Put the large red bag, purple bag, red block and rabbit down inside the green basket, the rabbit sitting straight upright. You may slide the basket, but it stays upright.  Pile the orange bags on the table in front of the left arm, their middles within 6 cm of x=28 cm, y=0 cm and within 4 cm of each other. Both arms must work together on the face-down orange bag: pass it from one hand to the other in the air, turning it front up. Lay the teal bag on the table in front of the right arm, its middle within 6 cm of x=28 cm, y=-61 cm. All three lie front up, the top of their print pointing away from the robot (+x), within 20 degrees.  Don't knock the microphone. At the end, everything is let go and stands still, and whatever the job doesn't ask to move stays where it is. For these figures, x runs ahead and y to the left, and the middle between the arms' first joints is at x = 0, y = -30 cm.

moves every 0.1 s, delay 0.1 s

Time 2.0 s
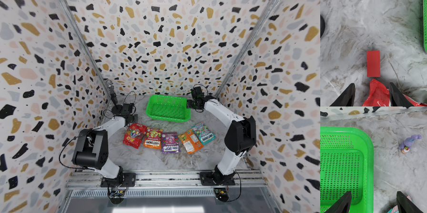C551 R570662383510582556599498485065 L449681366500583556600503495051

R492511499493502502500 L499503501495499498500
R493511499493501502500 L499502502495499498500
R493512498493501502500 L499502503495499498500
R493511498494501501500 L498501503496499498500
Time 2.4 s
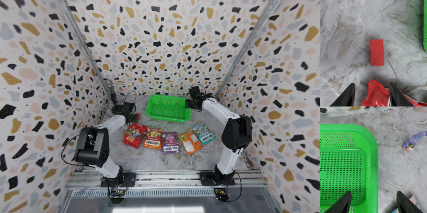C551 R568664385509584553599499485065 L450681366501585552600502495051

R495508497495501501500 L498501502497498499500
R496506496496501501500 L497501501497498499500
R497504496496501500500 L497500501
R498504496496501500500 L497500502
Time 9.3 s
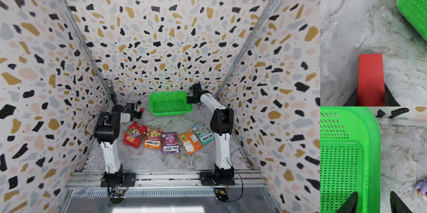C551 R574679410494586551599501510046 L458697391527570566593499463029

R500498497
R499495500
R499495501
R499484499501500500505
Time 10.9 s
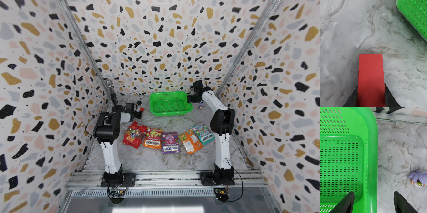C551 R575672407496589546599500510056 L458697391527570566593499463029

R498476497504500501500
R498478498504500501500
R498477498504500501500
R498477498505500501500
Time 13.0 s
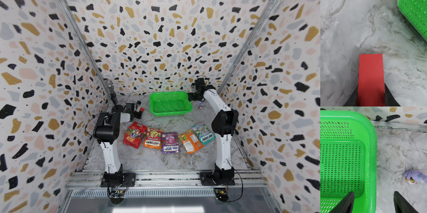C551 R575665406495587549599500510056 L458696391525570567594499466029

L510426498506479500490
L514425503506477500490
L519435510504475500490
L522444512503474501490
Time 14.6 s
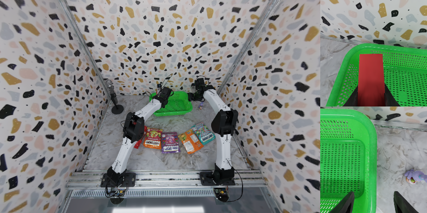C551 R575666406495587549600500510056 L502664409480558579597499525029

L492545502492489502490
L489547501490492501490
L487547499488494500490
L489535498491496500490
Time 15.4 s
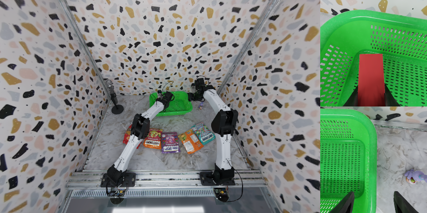C551 R575666406495587549600500510056 L502684411477568569595499532029

L489525500494497501490
L488522497495497502490
L489517498497497502490
L489516498498497503490
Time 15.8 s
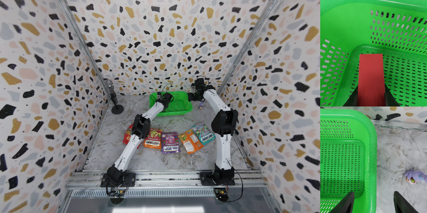C551 R575666406495587549600500510056 L502688411478571567595499532029

L489519499498497503490
L489520499498497503490
L489518500499497502490
L489518499499497503490
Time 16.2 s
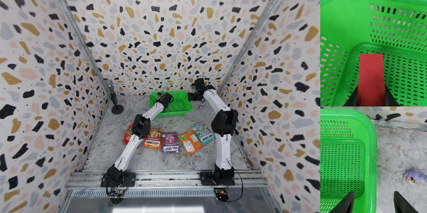C551 R575666406495587549600500510056 L502690411478571567595499532029

L489516499498497503490
L489509500499497502514
L489507501500497502513
L489507501500497502512
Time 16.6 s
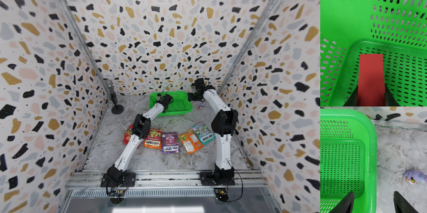C551 R575666406495587549600500510056 L502693411478572566595500531040

L489508500499497503500
L489507499499497503500
L491505499499497503500
L494505498499498502500
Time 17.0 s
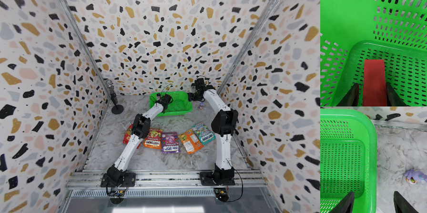C551 R575666406495587549600500510056 L500693411477571566594500533040

L496505497
L498505497
L498503498
L500501499
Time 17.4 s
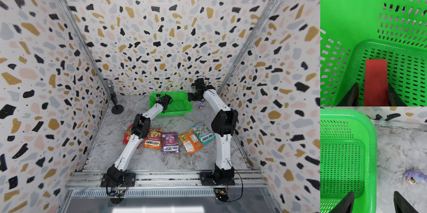C551 R575666406495587549600500510056 L499694411475571565594501534040

hold
hold
R495495490502497497500 L501491498
R490491479503494494500 L502481496
R485482469506491491500 L503466494503500501500
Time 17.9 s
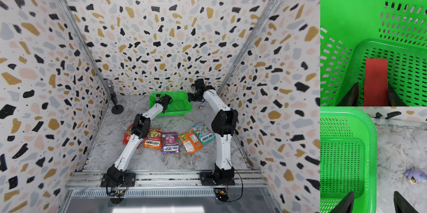C551 R575669404496588546599499510056 L499695410475572565594503534040

R479463470512488489500 L506451494507500501500
R478451473516486489500 L507439493510500502500
R480455474516487488500 L507425492514501502500
R483465472514487487500 L509416490518501502500
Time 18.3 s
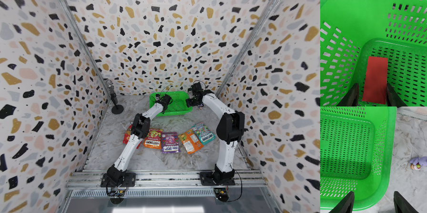C551 R567664389499587549597488523056 L497690408470570565593507536040

R491477483511491490500 L509429494516502500500
R490480482510491490500 L510431496517502500500
R489481480511491490500 L503442491514502495500
R486481469511489488500 L495448481510502492500
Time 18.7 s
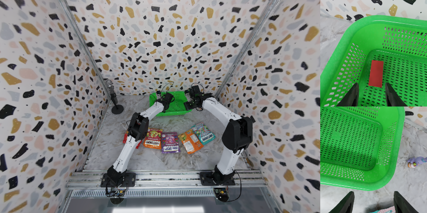C551 R564662381503585553592478531056 L497677404468563571593506536040

R481477466512488488500 L493445476509503487500
R481477468513488488500 L491444475509504482500
R483480470513489488500 L491451473508505478500
R485484469512489488500 L487461471506504477500
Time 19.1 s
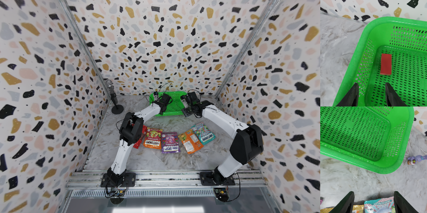C551 R557660369504581558585467541056 L493671395472564572594502535040

R490486479510492491500 L492468482506503480500
R491485479510493491500 L493472482506504480500
R489485477511493490500 L493475478505505479500
R486487469511491489500 L488477469503505478500
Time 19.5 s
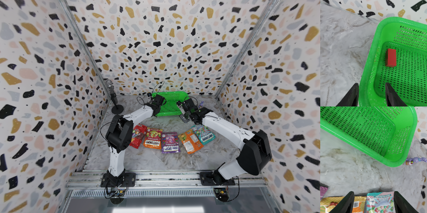C551 R552659358506577563576455547056 L485669384483569571593488535040

R489487476510492492500 L493471480505504480500
R491486478510493492500 L495470481506505480500
R490487476510494491500 L494475477506505479500
R487489469510492489500 L488481468503506479500
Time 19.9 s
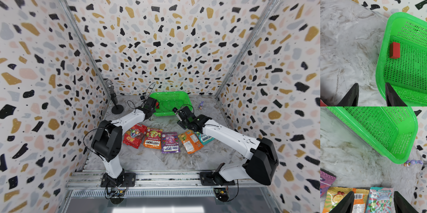C551 R547658348506573568566446552056 L478667375493572570590475535040

R490489475509493492500 L493478477504505482500
R494490475508495491500 L496474480506506481500
R495491473509495490500 L496477477506506480500
R491493466509493488500 L489482468504506479500
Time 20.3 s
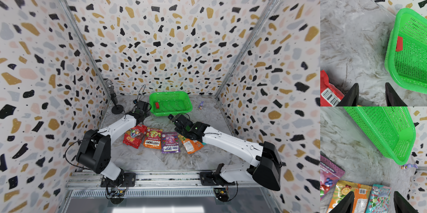C551 R540657339505568573555437555056 L471666366504573568586463535040

R495494473507495491500 L494479477504506482500
R498494475508496491500 L496477478505507481500
R497496474508496491500 L495481474504508481500
R494499468509494490500 L489486465503507480500
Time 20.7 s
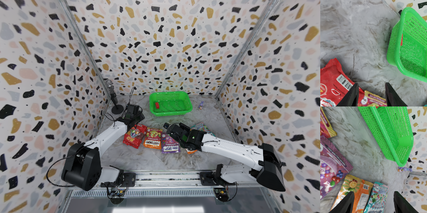C551 R535658329503564577543430557056 L464665357515573567580451536040

R497498475508496492500 L495483474504507484500
R499502478508497492500 L498484473504508483500
R498506477508496490500 L497488470502509482500
R494511472509494488500 L490492462501509481500
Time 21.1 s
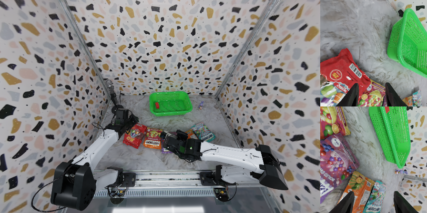C551 R531659320501561580534425557056 L457664349523571567572441537040

R496510478507496490500 L497488471503509485500
R498513481508496490500 L500490471504511485500
R498515480509496490500 L499494468503512484500
R495521475509493488500 L492499462502512482500
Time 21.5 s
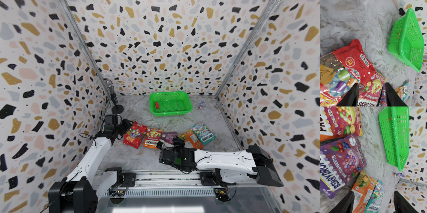C551 R527664312499557582522420556056 L450665340533568566562432539040

R497515481508495491500 L500494471504512487500
R499515485508495491494 L505497471505513486510
R497515485509495491494 L504501469505514485510
R494522480510492489500 L495506464505512482506
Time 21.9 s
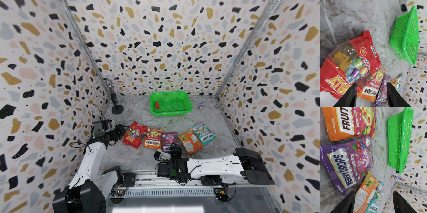C551 R523672303497553585508416553051 L443669330544564563551425541050

R496516484508494491500 L502501473506512486500
R501517494507497496500 L506503474507513485509
R502516502506500500500 L506504475508513485509
R502520503506500500500 L500507474507510484505
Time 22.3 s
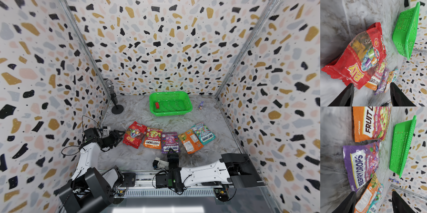C551 R522680298496551586498414551051 L438674322554559560541419542059

R500519503505500500500 L503504478508510487500
R499509504504501501500 L509500487511509492500
R499500503504501502500 L510498495512507496500
R500496503504501501500 L509499500512505497500
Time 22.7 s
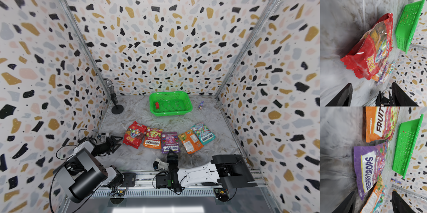C551 R522685298496550586498414550051 L436680316563554556536416541059

R501496503504500501500 L507499502510503497500
R501496504504500500500 L504499504509502498500
R502496504504500500500 L503497505510501498500
R503496503504500499500 L503497505509500498500
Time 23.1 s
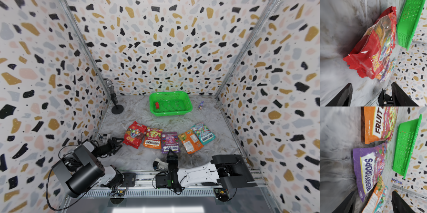C551 R521685298496549587499413549051 L437684315565553555536415539059

R503498502503500499500 L503498504509500498500
R502499501 L503496505509500498500
R502500501 L502494505509500498500
L502491506508500498500
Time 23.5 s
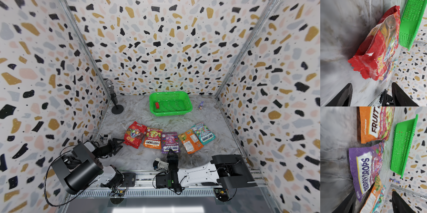C551 R522684299496547588499412547051 L438686315565553555536415539059

L503489505508500498500
L503489505508500497500
L504488505508500497500
L504488505508500497500
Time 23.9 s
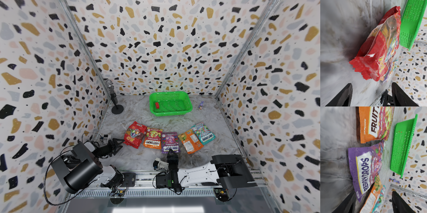C551 R522684299496547588499412547051 L437686315565552555536415538059

L503489504507500497500
L502492503505500498500
L502494502503500499500
L501496501
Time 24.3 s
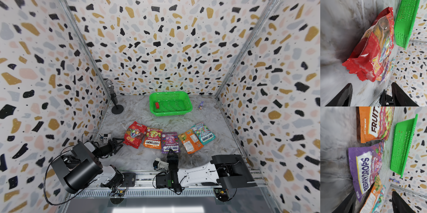C551 R522684299496547588499412547051 L438684316566548558534412533059

L501498500
hold
hold
hold
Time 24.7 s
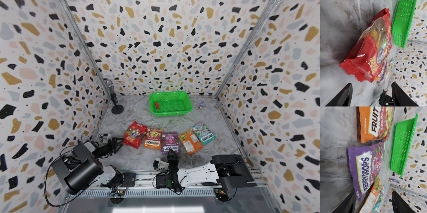C551 R522684299496547588498412547051 L438683316566547559534412532059

hold
R502507500
R504513501
R505518502
R502517502
R498514502499499503500
R496511502499499504500
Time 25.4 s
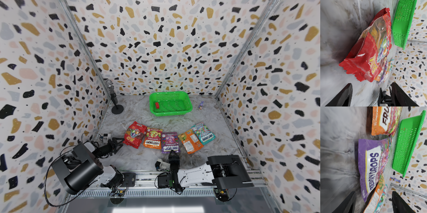C551 R525690299497547588496412547051 L438683316566547559534412533059

R496508502499499503500
R495508502
R495508501
R495510501
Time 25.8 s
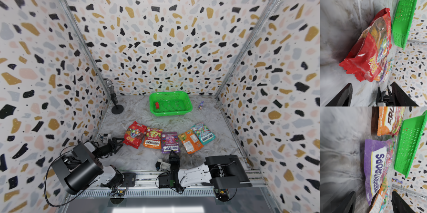C551 R525692299496547588497412547051 L438683316566547559533412533059

R496509501
R496506501
R497505500
R498505500
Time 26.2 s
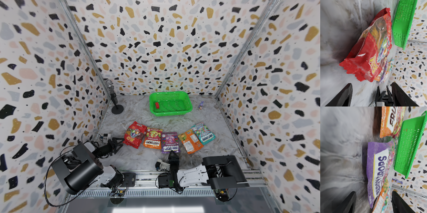C551 R525693300496545589497411545051 L438684316566547559534412533059

R498505500
R498505500
R499505499
R500505499
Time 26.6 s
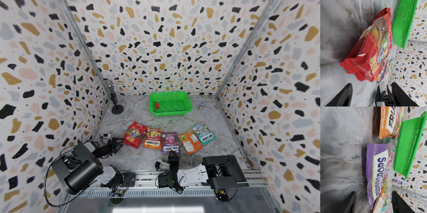C551 R524693300495545589498411545050 L438684316566547558534412533059

R500505498
R500504499
R500504499
R500504499
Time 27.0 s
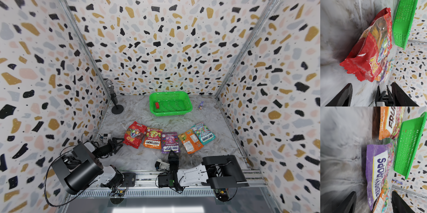C551 R524693300495545589498411545050 L438684316566547558534412533059

R501504498
R501504498
R501504498
R501504498
R501504499
R501504499
R501504499
R501502499
R501500500
R500500507
R500500514
R500500520
R500500520
R500500514
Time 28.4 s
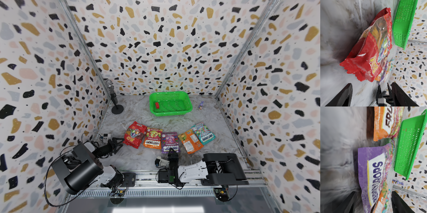C551 R524693306496546589500411546050 L438684316566547558534412533059

R499498511499498498492
R500497509499498498492
R500495509
R501487508501499499478
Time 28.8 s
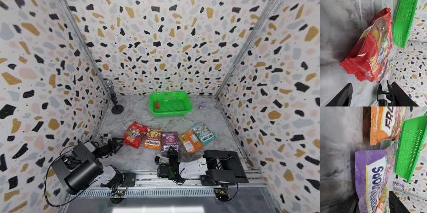C551 R523694308495547588499412547042 L438684316566547558534412533059

R501481506501499499479
R501478505503500499468
R499474506506501501479
R499477506507501501488
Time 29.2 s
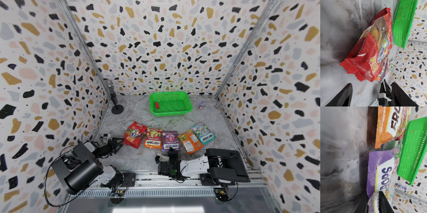C551 R524693309495550587498413550010 L438684316566547558534412533059

R500485503504501500491
R500486503504501500491
R500486503504501500491
R500487503503501500492
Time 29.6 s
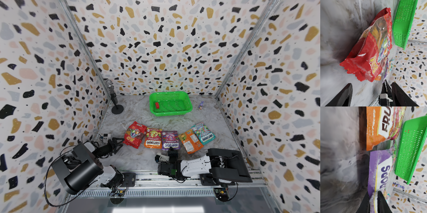C551 R524692309495549587497413549009 L438684316566547558534412533059

R500489502
R500493501
R500497501
hold
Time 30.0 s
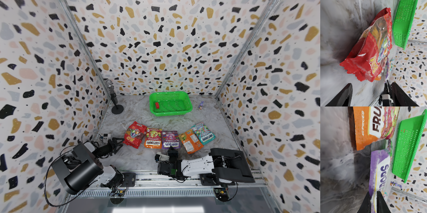C551 R524690310496548588498412548007 L438684316566547558534412533059

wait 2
R500489500
R500478500501499500494
R500459503
R498443508
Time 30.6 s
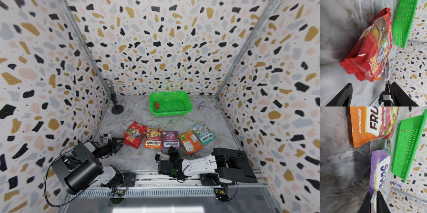C551 R524688309496550587496413550007 L438684316566547558534412533059

R496431520505499502494
R497429529506499501494
R499435538507499499494
R498439542506499498494
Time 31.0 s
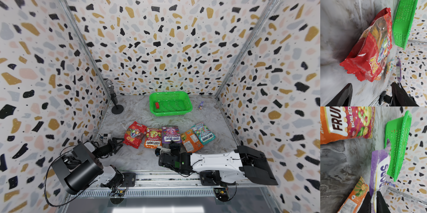C551 R524670315494551586499414551007 L438684316566547558534412533059

R496449544506498498494
R494456543506497499494
R492463539507497501494
R489466540507497503494
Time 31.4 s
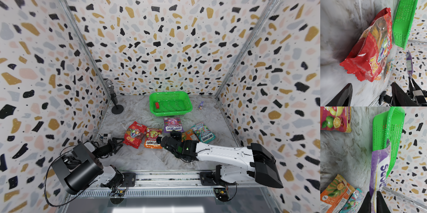C551 R527660328497552585494415552006 L438684316566547558534412533059

R487466544508497505494
R486467547509498506494
R485472550509498506494
R484476551508497505494
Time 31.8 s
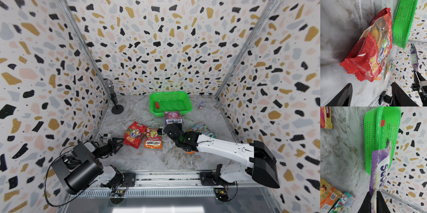C551 R528655341497552585492415552006 L438684316566547558534412533059

R485476552508497506494
R485475553509498506494
R485474554510498507494
R484474554510498506494
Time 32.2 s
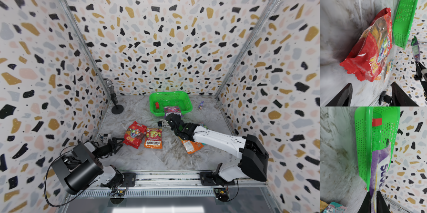C551 R527655355496554584491416553006 L438684316566547558534412533059

R486476555511498506494
R486477555511498506494
R487478554511498506495
R487482554511499506494
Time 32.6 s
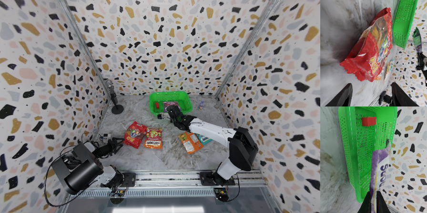C551 R527656368495554584491416554006 L438684316566547558534412533059

R488485554511499507495
R488488552512499507494
R489495549510499506494
R488499548509499505495
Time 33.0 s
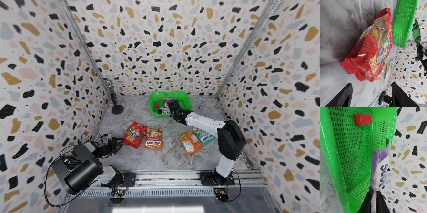C551 R527660381494555583491416554006 L438684316566547558534412533059

R488496541508499505495
R488501536502500505495
R489507532495500504495
R490513528491501504495
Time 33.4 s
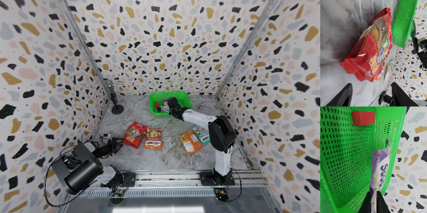C551 R525667392492560580490420559006 L438684316566547558534412533059

R493519521489502503495
R496520512491502502495
R496518508496502501495
R496513507
